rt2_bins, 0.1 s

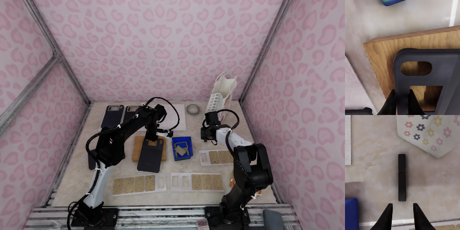R 401 -264 79, 49 -2 -87, -5 -100 0, 29. L 392 56 54, 2 2 -100, -99 12 -2, 18. Camera -118 -55 890, 64 0 -77, -1 -100 0

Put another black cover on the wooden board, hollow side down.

0 123 127 126 129 134 129 72 128 128 128 127 128 128 156
